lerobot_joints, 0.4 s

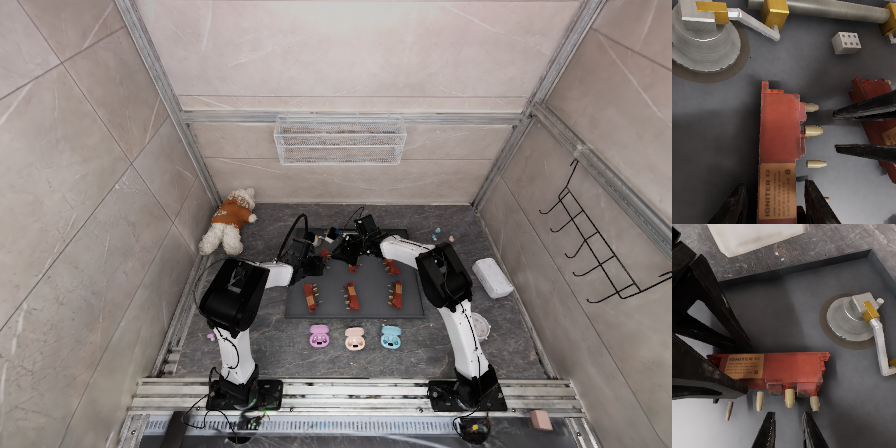R joints 31 134 95 -12 -34 -33, 447 61 48, 18 74 -65, 97 -25 -2, 18. L joints -20 109 53 7 11 -18, 414 120 31, 54 -40 -74, -21 -92 34, 37. Camera -121 62 902, 64 0 -77, 0 -100 1
{"right_j1.pos": 31.1, "right_j2.pos": 134.1, "right_j3.pos": 95.3, "right_j4.pos": -12.2, "right_j5.pos": -33.5, "right_j6.pos": -32.9, "right_grip.pos": 19, "left_j1.pos": -19.8, "left_j2.pos": 108.5, "left_j3.pos": 52.9, "left_j4.pos": 7.1, "left_j5.pos": 10.6, "left_j6.pos": -17.7, "left_grip.pos": 40}

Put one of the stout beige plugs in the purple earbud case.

{"right_j1.pos": 31.1, "right_j2.pos": 134.1, "right_j3.pos": 95.3, "right_j4.pos": -12.3, "right_j5.pos": -33.5, "right_j6.pos": -32.9, "right_grip.pos": 18, "left_j1.pos": -19.8, "left_j2.pos": 108.5, "left_j3.pos": 53.3, "left_j4.pos": 7.4, "left_j5.pos": 10.6, "left_j6.pos": -17.8, "left_grip.pos": 40}
